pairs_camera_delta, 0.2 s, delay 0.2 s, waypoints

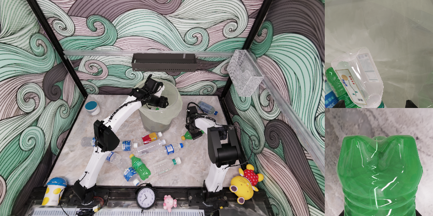R 203 170 963, 12 45 88, 44 77 -46, 59. L 2 -29 917, 47 15 87, 86 15 -49, 66. Camera 879, 0 -64 -76

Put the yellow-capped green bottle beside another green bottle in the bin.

R: position x=-4 y=-28 z=-34 rotation rx=+0.2 ry=+0.3 rz=+0.4 grip=-7 | L: position x=-13 y=-54 z=-58 rotation rx=+10.7 ry=+5.0 rz=+0.7 grip=+3
